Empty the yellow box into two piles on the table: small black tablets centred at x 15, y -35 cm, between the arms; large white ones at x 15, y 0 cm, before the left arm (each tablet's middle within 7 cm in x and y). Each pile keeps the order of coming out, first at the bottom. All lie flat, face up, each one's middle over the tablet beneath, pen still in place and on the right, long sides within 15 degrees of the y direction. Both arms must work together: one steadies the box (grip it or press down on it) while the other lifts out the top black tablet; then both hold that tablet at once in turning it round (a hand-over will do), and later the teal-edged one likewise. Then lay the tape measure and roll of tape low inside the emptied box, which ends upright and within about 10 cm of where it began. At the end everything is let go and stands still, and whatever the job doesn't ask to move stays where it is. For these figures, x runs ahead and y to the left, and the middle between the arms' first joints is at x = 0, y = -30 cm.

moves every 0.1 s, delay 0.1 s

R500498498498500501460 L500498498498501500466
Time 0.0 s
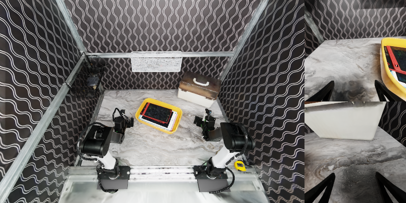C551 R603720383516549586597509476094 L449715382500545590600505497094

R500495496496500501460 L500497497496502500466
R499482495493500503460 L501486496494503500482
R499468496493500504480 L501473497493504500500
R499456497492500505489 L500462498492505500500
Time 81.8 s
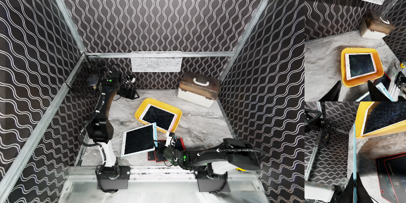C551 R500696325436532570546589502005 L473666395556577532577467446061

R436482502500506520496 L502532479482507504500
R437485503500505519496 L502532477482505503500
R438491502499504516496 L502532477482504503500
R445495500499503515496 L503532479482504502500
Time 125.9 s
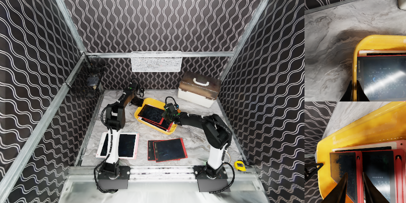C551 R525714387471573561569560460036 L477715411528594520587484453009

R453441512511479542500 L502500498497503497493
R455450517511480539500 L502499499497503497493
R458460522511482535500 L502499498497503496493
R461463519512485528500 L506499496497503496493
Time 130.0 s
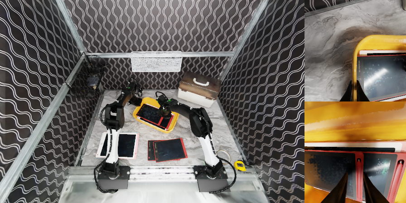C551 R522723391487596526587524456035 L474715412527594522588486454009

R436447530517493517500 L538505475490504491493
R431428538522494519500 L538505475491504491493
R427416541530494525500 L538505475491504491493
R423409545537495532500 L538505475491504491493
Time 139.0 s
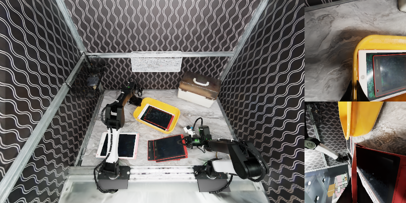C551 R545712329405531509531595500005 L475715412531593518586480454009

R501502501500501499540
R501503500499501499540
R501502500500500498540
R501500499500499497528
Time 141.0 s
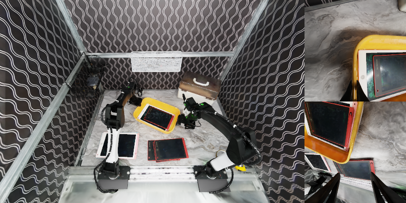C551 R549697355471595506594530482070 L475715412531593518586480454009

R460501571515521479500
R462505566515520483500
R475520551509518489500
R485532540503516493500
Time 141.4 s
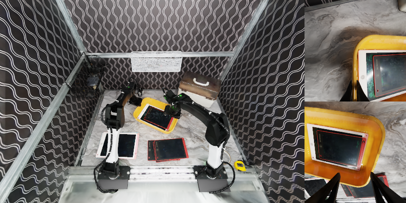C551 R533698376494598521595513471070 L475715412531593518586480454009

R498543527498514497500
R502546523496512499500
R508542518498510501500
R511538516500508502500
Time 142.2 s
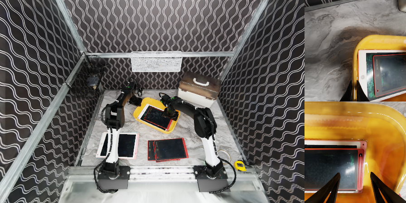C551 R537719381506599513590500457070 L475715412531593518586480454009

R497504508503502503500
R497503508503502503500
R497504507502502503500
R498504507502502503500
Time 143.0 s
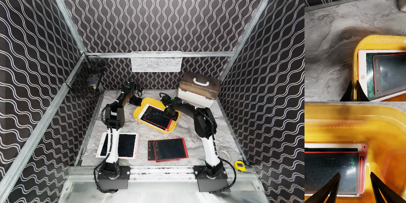C551 R537720383505599516590503456070 L475715412531593518586480454009

R499502499
R499502498
R499502498
R499501498
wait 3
R499507500
R498512502
R499519499498500500500
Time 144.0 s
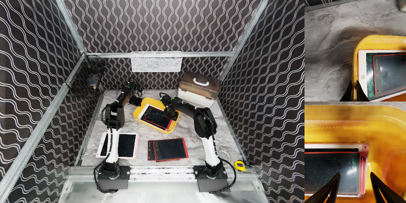C551 R537721383504599516589504455070 L475715412531593518586480454009

R499524497497500500500
R500522494496500500500
R500519493496500500500
R500519493496500500500
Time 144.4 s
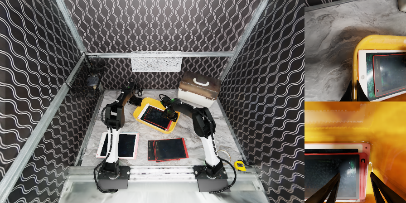C551 R537724383505599514589502455070 L475715412531593518586480454009

R500519493496500500500
R500519494496500500500
R501519494496500499500
R501519494496500499500
R500519494496500499500
R500519494496500499500
R501519494496500499500
R498515498499500503465
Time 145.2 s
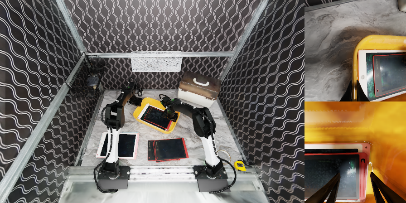C551 R537724383504599514589503455070 L475715412531593518586480454009

R494511502503500507465
R487512503501500505480
R479511505499499504500 L499501499
R471511511499499503500 L501501498500501500493
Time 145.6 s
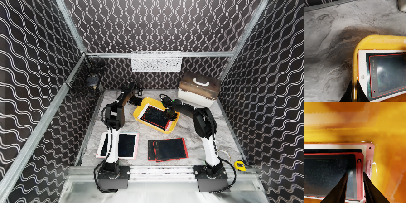C551 R535724384500598518589508454036 L475715412531593518586480454009

R464511515500499504500 L503501497
R456509516502498505500 L505502496
R453508517502497507500 L506502495499501500493
R461513510502497510500 L507502494
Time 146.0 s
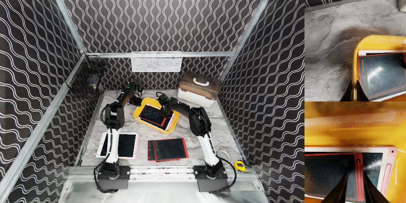C551 R526725390496598520588513455036 L475715412531593519586480454009

R472519502501497513500 L509502494498502499493
R476524497501497514500 L510502493
R480529492500497513500 L511502493498502499493
R481529492497497511500 L511502493497502499493
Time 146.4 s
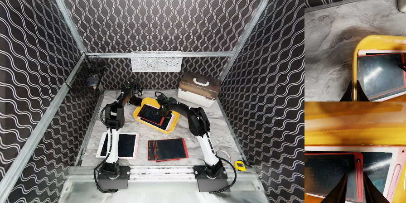C551 R524724391493597523588517455036 L475715412531593519587480454009

R482529491495497509500 L511503492497502499493
R479529492495496509500 L511502492497502499493
R477528494496496510500 L512503492497502499493
R465519502500495515500 L519504487496503498493
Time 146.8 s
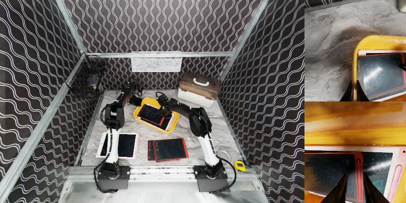C551 R524724391491596525587520456036 L475715412531593519587480454009

R452509510504493520500 L525505483495503497493
R446503512506492522500 L530505479494504496493
R442496515508492523500 L535506476493504496493
R442484517509492521500 L535506476493504496493
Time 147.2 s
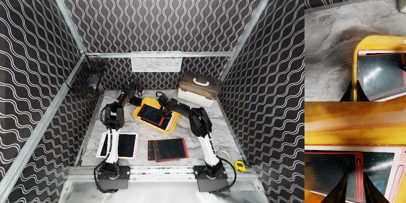C551 R524724391490596525587521456036 L475715412531593520587481454009

R442472520510492519500 L534506476492504496493
R438454526512493519500 L534506476492505495493
R434436533516494519500 L534506476492505495493
R430421540525495524500 L534506476492506495493
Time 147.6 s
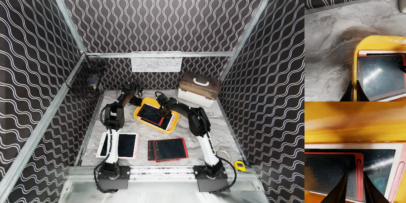C551 R523724391492598521588517455036 L475715412530593521588482455009

R426410547534495530500 L534506476492506495493
R425412545540496535500 L534506476491507495493
R424407544544496539500 L534506476491507494493
R426404541546497541500 L533506476492507495493
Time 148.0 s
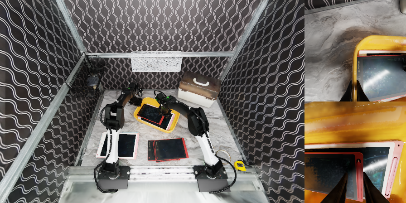C551 R523721391494597523588516454036 L475715412529593522588483456009

R428402538546497541500 L533506476492507495493
R433406534545498541500 L531505478492507495493
R437410531543498540500 L529505479492507495493
R439413527541498540500 L528505480493507495493
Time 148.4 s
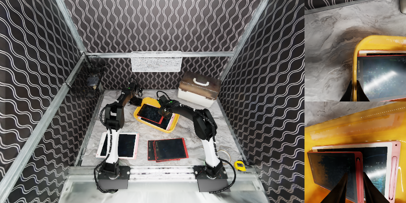C551 R523717391488591540584531455036 L475715412529593522588483456009

R441415523539498540500 L526505481493507496493
R447421518534495541500 L522504484493506496493
R452426513530493542500 L518503487494506497493
R455431510524490542500 L513503490495506497493
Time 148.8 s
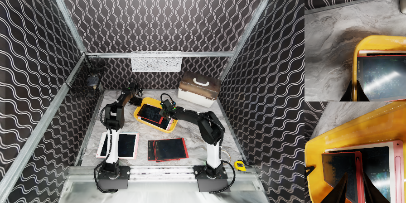C551 R524715391479581555577549458036 L475715412529593522588483456009

R458437509517487541500 L509502493496505498493
R456438514513483542500 L504501497497504498493
R454439516512480542500 L499500500497504499493
R455446521513481539500 L499500500498503499493
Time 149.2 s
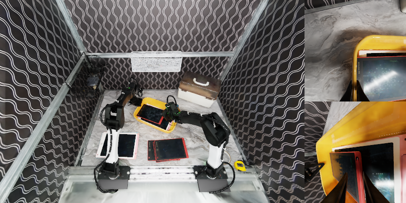C551 R524716390462574556565564459036 L475715412529593521588483456009

R459456525514482536500 L500500500498503499493
R462460522515485529500 L503500498498503498493
R464458518516488523500 L508500496498504498493
R466450516518490519500 L510500496498505498493
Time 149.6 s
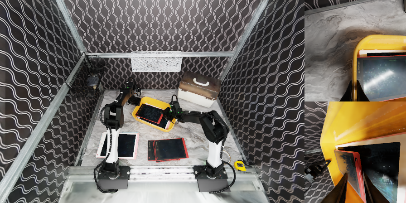C551 R522718392445567549554574459036 L472715413528594521589483457009

R466445516519491517500 L510500496498505498493
R466445515519491517500 L510500496498505498493
R466445515519491517500 L511500496498505498493
R467446515519491517500 L511500496498505498493
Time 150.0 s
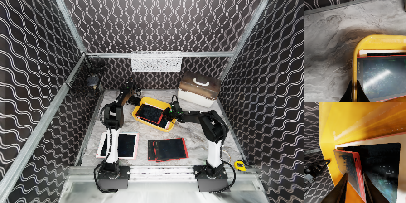C551 R522718392444567549553574459036 L472715413528594521589483457009

R467446515519491517500 L511500496498505498493
R472464509519488507500 L515502493497503496493
R478483502518484497500 L518503490496502495493
R477486503514485492500 L517503491497502495493
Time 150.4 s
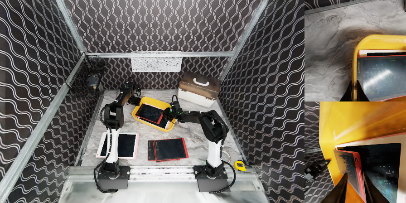C551 R521718392444567549554574461036 L471715413528594521589483458009

R478489504507487489500 L515503492497502496493
R477489507500490485500 L515503492497502496493
R479487510497492482500 L514503492497502496493
R480488510495493480500 L514502492497502496493
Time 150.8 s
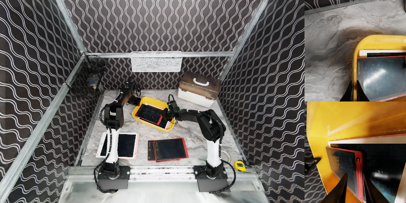C551 R520722391453579539571561463036 L472715413528594521589483458009

R481489510494493480500 L514502493497502496493
R484496507495494481500 L513502493497502496493
R487502504495495483500 L513502493497502496493
R487508503497495485500 L512502493497502496493
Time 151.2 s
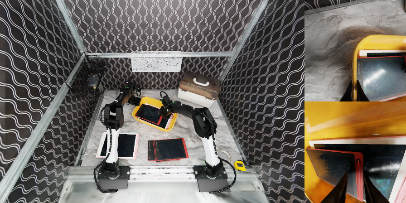C551 R519723392471592527583539459036 L472715413528594521589483458009

R488514501496496486500 L512502494497502496493
R486520499497496492500 L513502493497502496493
R485527498497496497500 L514502492497502496493
R485526498499496500500 L514502492497502496493
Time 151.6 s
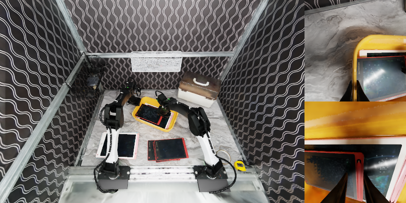C551 R519724392483596521587525458036 L472715413528594521589483458009

R485525498499496500500 L514502492497502496493
R485525498499496500500 L514502492497502496493
R485525498499496500500 L514503492497502496493
R485525498500496500500 L514502492497502496493
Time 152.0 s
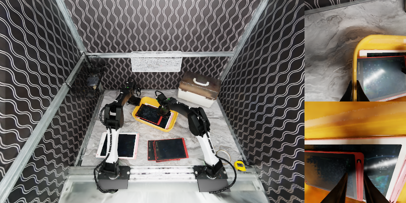C551 R519724392483596521588524458036 L472715413528594521589483458009

R485525498500496501500 L514502492497502496493
R485525498500496501500 L513502492496502496493
R485525498500496501500 L513502492496502496493
R480526499500495503500 L516503491496502496493
R475528499500494504500 L519503489496503495493
R463518506504493509500 L526504485495503495493
R451509513509492514500 L532505481494504494493
R448504514510491515500 L536506479493504493493
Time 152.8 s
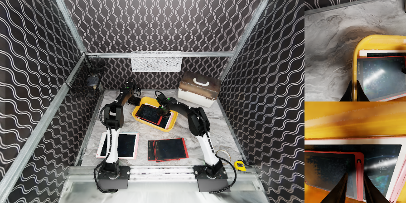C551 R519724392484596521588524458036 L472715413528594522589483458009

R445499515511491516500 L539506477492505493493
R444483518512491515500 L539506477492505493493
R442468522513492514500 L539506477492505493493
R437449529517492514500 L538506477492505493493
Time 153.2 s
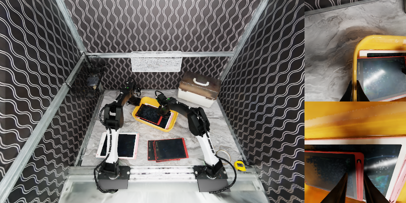C551 R519724392484597520588523458036 L472715413528593522589484458009

R432430536521493515500 L539506477491505493493
R427420540530494522500 L539506477491505493493
R422415544537494531500 L539506476491506493493
R422418541541494537500 L540506475491507492493
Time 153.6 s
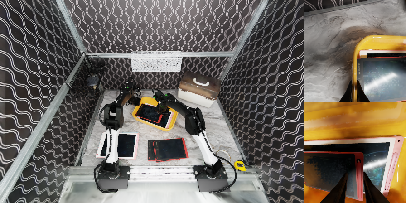C551 R519719393493598519590514458037 L471715413527594523590484460009

R422411539544495541500 L540506475491507492493
R425406536545496542500 L539506476491507492493
R428404533544497543500 L538506476492507492493
R432406530543497542500 L536506478492507493493
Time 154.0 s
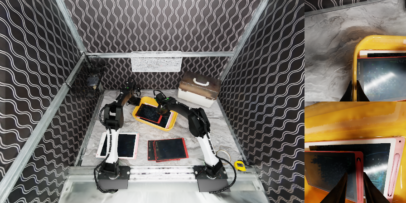C551 R519719393489595531588524459037 L471715413527594523590484460009

R436409526542498542500 L535505479492507493493
R439413522539497541500 L533505480492506493493
R442416519536497541500 L531505481493506493493
R448423514531495541500 L527504484493506494493
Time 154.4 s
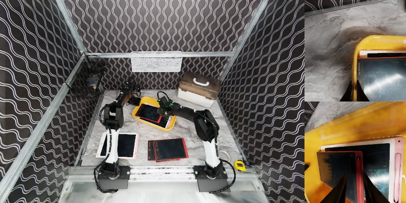C551 R520716393480585548582541461037 L471715413527593524590484460009

R453429509527493542500 L523504486494506495493
R456434507520489541500 L518503489494505495493
R459438506514486540500 L513502492495505496493
R457439511511483540500 L508501495496504496493
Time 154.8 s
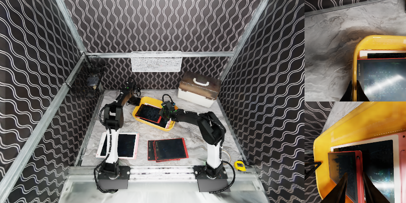C551 R520715392467576557572559463036 L471715413527594523590484460009

R455440513510480541500 L504500498497504497493
R456448518510481538500 L503500498497503497493
R458457523512483535500 L504500498497503497493
R462462520513486528500 L505500497497503497493
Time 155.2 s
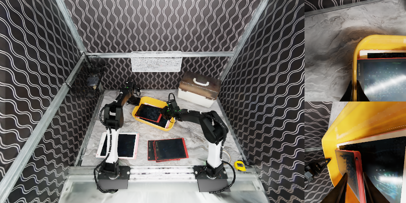C551 R517713393446567550558573465036 L471715414526594523590484460009

R473468514511490519500 L506500497498503497493
R481466511511494513500 L505500498498503497493
R487466512511496510500 L505500498498503497493
R490470512510498508500 L505500498498503497493
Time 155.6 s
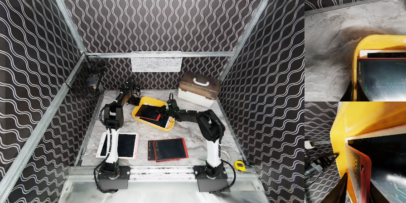C551 R511712394432557546549582471036 L471715413527594522590484459009

R492472512509498507500 L505500498498503497493
R493475511508499505500 L504500498499502497493
R495479510507500504500 L504500499499501497493
R497485507505500502500 L503500499
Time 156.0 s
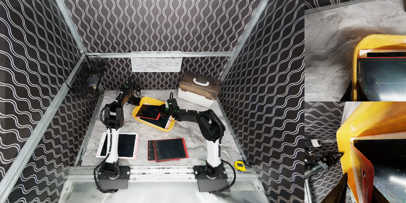C551 R509708396429552547546585475036 L471715413528594520589483458009

R499492504503500501500
R501496501
R501498500
hold
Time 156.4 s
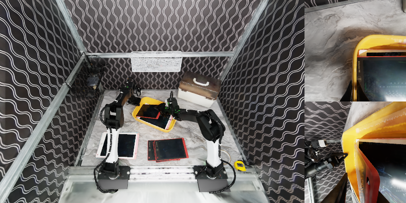C551 R508705397428549549544587478036 L472715413530594519588481457009

hold
L499500502
L499500502
L499500502
L499500502
L499500502
L499500501
hold
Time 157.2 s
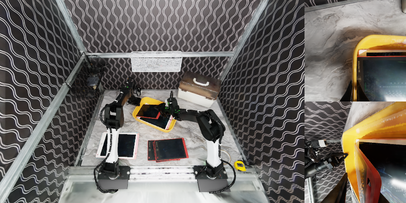C551 R508705397428549549544587479036 L472715412530593519588480457009

hold
hold
hold
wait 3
L498501501
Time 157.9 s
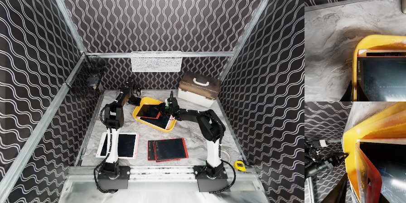C551 R508705397428548549544587479036 L472715412530593519588480457009

L498501501
R500501500500500500464 L500501500
R499499500500500501464 L501501499
R500492500502499504486
R501484500504499508500
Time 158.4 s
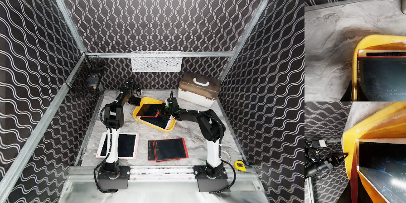C551 R508705397428549549544587479005 L472715412530593519588480457009

R509473494506498513500
R516463489508497518500
R527455482509496519496
R534449478509496519496
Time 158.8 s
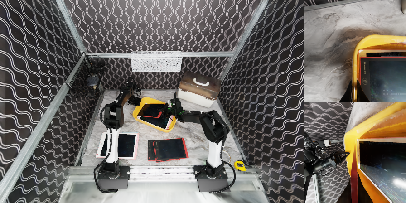C551 R514702394425543550538590479005 L473715412531593519588480458009

R533451466507492516496
R529455457506488512496
R520469440503481508496
R515483427501477505496
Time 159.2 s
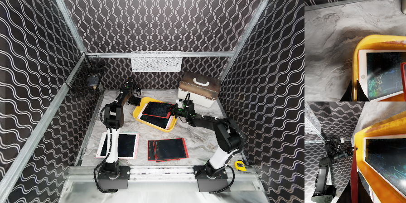C551 R527689385419531550527595485005 L473715412531593519588480458009

R513499415498473502496
R514508409495472500496
R515511408494472499496
R516510408494473499496
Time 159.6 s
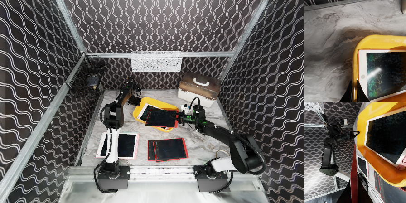C551 R534684362410528534527596492005 L473715412531593519588479458009

R515508415495475500496
R514508420496476500496
R511513438498481500496
R509518452499485500496
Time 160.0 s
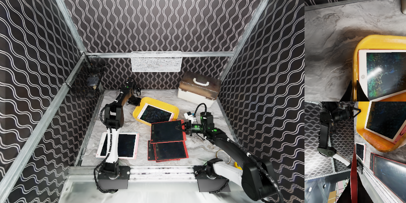C551 R540682340406529517530595501005 L473715412531593519588479458009

R507533472500491500496
R505542486501495500496
R503547492500497500496
R501545497
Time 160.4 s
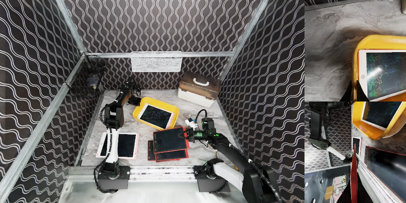C551 R543692331406532512533594504005 L473715412531593519588479458009

R499536500501498502496
R499530500502498503496
R498523499502498503496
R498521498500498503496
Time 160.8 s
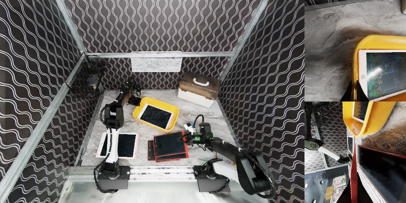C551 R544705331406533511534594502005 L473715412531593519588479458009

R499517496498498502496
R499516494496498502496
R499510493496498502496
R499507493496498502496
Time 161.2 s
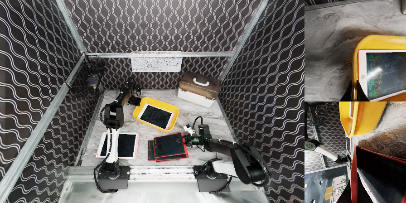C551 R544710331406533511534594502005 L473715412531593519588479458009

R499505493496498502496
R499505493496498502496
R499505493496498502496
R499506493495498502496
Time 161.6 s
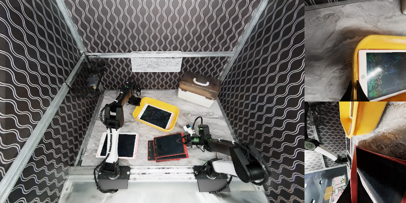C551 R544710331406533511534594503005 L473715412531593519588479458009

R499505493496498502496
R500504494496498501496
R500502495496499501496
R500502497
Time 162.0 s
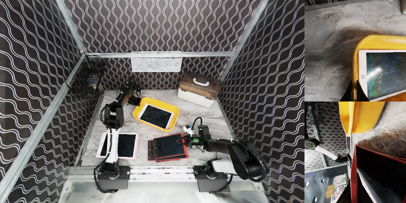C551 R544711330406532509532595502005 L473715412531593519588479458009

R500502497
R500501497
hold
hold
